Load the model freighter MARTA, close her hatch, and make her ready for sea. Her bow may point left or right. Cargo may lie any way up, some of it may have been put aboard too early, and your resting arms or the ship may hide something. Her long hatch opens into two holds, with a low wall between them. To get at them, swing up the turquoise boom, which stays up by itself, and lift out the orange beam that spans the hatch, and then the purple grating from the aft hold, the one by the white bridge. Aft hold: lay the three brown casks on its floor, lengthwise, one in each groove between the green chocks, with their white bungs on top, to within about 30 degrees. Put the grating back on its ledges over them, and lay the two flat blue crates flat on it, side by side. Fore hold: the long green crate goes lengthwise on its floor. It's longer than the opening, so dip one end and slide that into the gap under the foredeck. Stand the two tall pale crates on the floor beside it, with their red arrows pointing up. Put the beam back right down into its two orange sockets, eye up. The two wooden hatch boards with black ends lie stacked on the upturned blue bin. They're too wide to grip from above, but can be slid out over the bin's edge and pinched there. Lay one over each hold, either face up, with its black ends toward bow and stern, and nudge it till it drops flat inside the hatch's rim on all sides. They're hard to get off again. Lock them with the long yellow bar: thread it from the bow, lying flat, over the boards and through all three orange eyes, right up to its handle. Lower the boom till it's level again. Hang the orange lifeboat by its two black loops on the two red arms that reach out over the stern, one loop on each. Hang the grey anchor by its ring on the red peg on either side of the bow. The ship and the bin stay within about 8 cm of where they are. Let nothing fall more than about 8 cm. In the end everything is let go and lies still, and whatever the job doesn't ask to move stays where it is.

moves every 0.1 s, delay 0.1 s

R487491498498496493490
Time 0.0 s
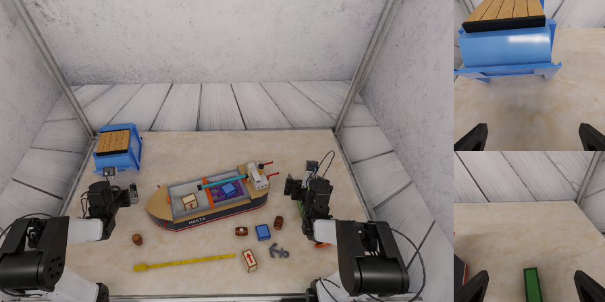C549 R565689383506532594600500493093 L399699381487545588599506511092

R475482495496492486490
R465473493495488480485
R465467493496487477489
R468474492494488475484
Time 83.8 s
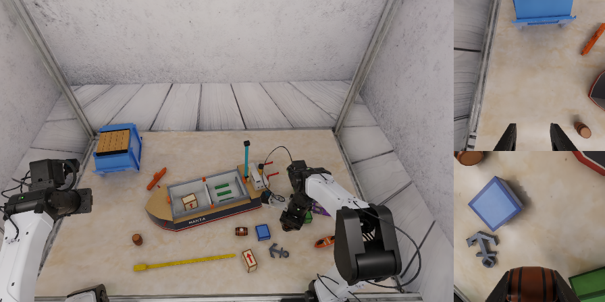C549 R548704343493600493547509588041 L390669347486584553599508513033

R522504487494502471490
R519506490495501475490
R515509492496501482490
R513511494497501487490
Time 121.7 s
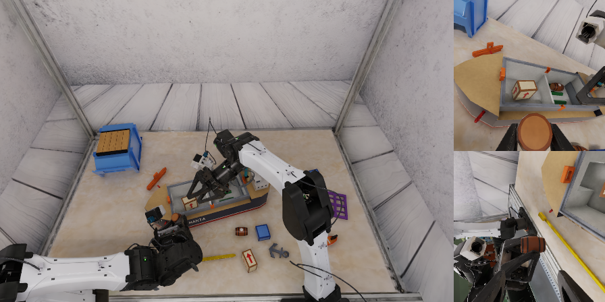C549 R472671347425549456542587524057 L461680338502535594590459513030

R497507495496497505500 L505502500
R497504497497498505500 L504503499
R497502497497498504500 L503502499
R498500497497498504500 L503502500
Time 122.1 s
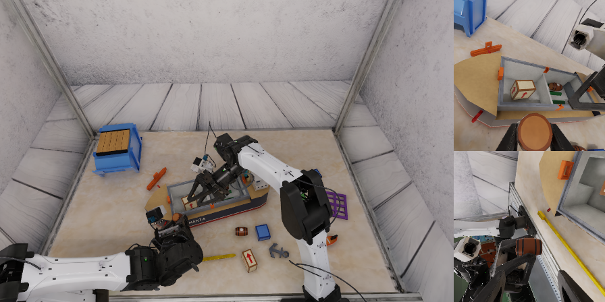C549 R472673347425548455541588524057 L462680338503534594590458513030

R498498497498498504500 L502502500
R498498498497499503500 L502502500
R498497497497499503500 L502502500
R498498498497499502500
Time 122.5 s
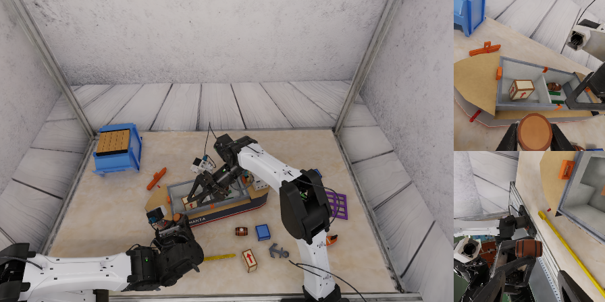C549 R471673346424546454540589524057 L462680338503534594590458512030

R499498498
R500498499
R500497500
R500497500
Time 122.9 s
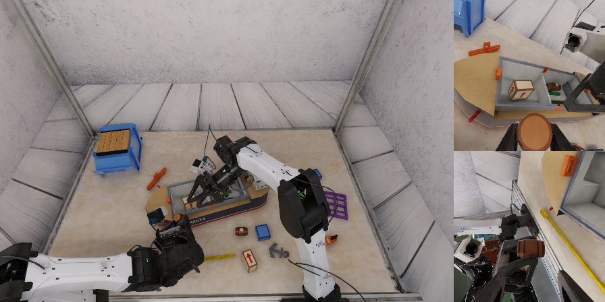C549 R471673346424544452539590521057 L462680338503533594590458512030

R499498501
hold
hold
hold
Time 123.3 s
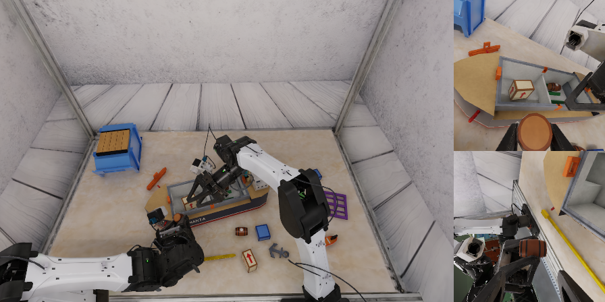C549 R471672346424544452538590522057 L462680338503533594590458512030

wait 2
R494504498500501500500
R487508496500502499500
R483512492
R482512488499502499500
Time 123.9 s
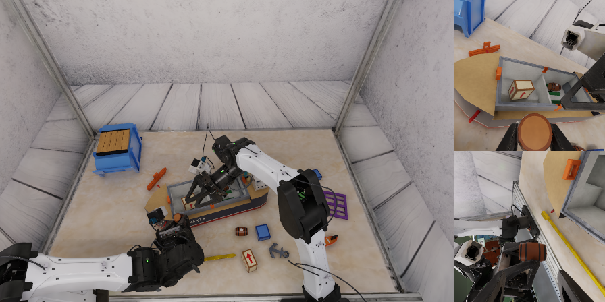C549 R468675345424544452539590521057 L462680338503533594590458512030

R487506493
R490501495
R491497496503502501500
R492497494503501501500
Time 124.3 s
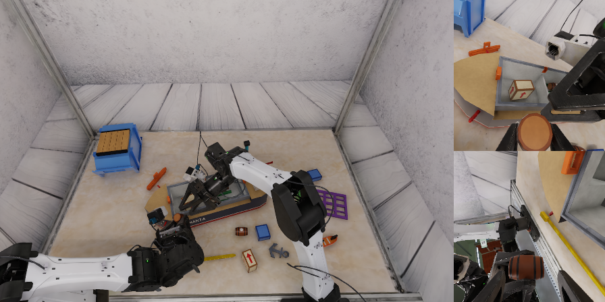C549 R465679342424543451540590518057 L462680338503533594590458512030

R492497493503500501500
R495496495503501500500
R497497496
R497497495
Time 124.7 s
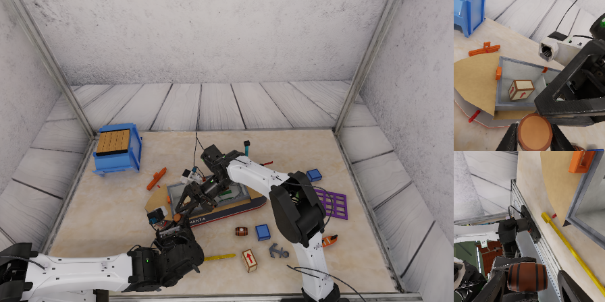C549 R462680341424543451540590518057 L462680338503533594590458512030

R496498494
R497496494503500500500
R498496496504500500500
R500495498504501500500
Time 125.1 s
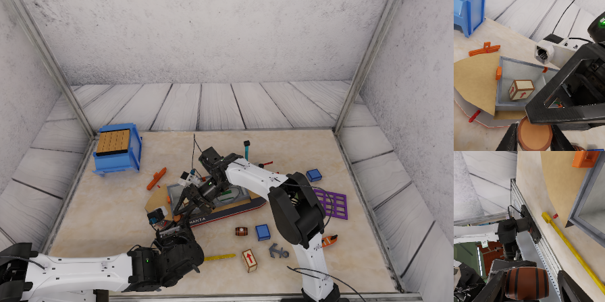C549 R461681339425543450540590517057 L462681338503533594590458512030

R500495499504501500500
R501495499503501500500
R501495499503501500500
R501495499503501500474
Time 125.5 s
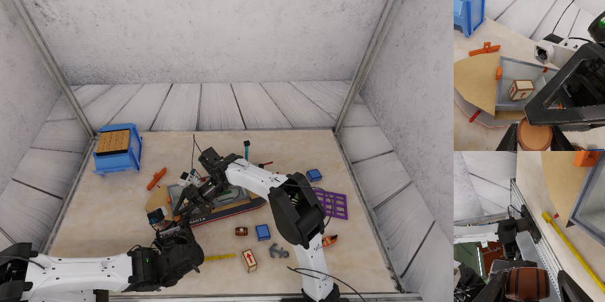C549 R461680339424543451540590518057 L462681338503533594590458512030

R500497499502500500474
R500499500501500500486
R500500500501500500491
R500500500501500500491
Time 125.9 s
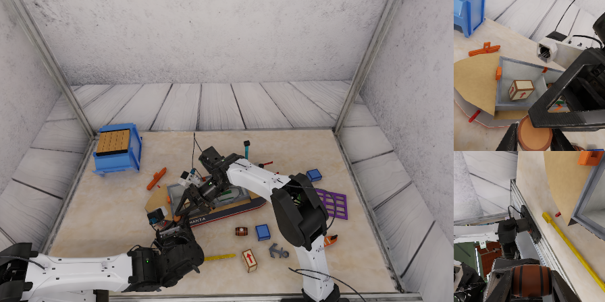C549 R461680339424544452540590519041 L462680338503533594590458512030

R500500500501500500491
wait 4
L500500500500500500514
L500500500500500500514
L500500500500500500511
hold
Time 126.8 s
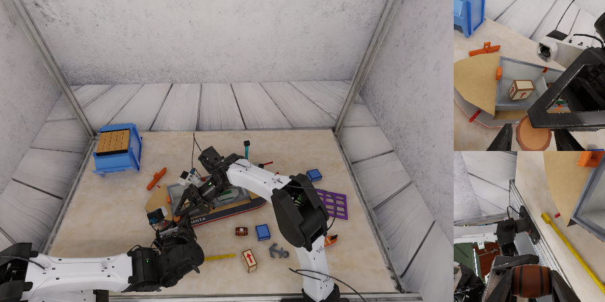C549 R461680339424545453541589521041 L462680338503533594590458512042

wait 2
L498499495
L497497490
R505504500506497504490 L497495486
R510508500513495507490 L496491484
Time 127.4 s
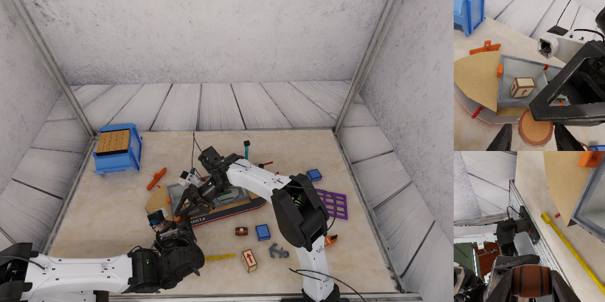C549 R461680339425545453540589521041 L462682335504535594591461511042

R513511499519493510490 L496486485502497498500
R514509502524492512490 L497483486503497497500
R515508506527491513490 L495482486503496497500
R515509508529491512490 L494485486503496498500
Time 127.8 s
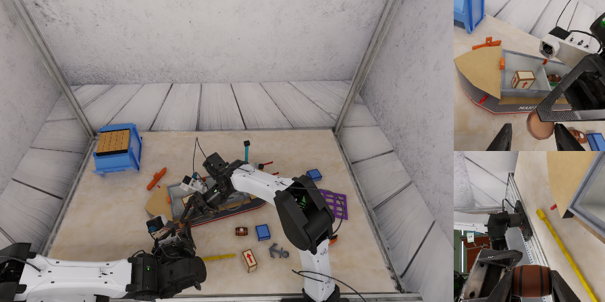C549 R466684336424546454529588538041 L462680330505535594591460510042

R515511508530491512490 L494485486503497498500
R515513507530491511490 L494486486503497499500
R515513507530491511490 L494487486503497499500
R514513508530490510490 L495486486503497499500
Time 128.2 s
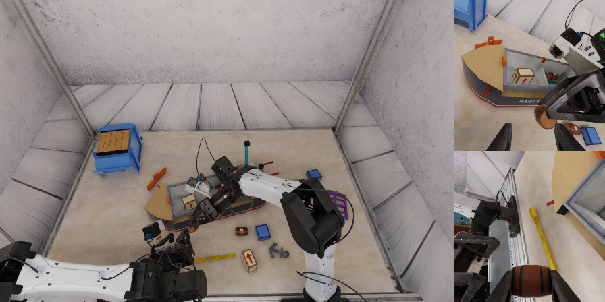C549 R471688336423548458515577561041 L462678325505535593591459511042

R514512508530490510490 L493489489501497501500
R514512508530490509490 L491491492499497503500
R516513507530490509490 L484495505495494506500
R515513507530490508490 L478500515490491509500
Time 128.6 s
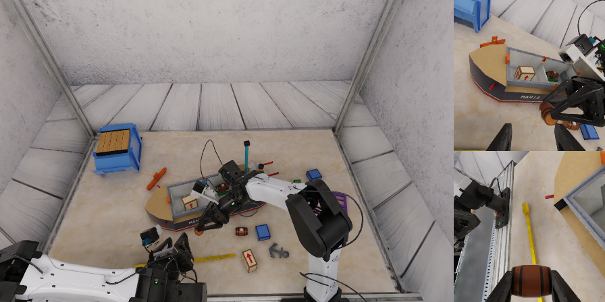C549 R476692336422551463501560580041 L461677322502536593591461513042

R515513507530490508490 L471505523485488510500
R515513507529489507490 L467506527481487510500
R511509507522492505490 L477503517485493507500
R511509507521492505490 L477503515483495506500
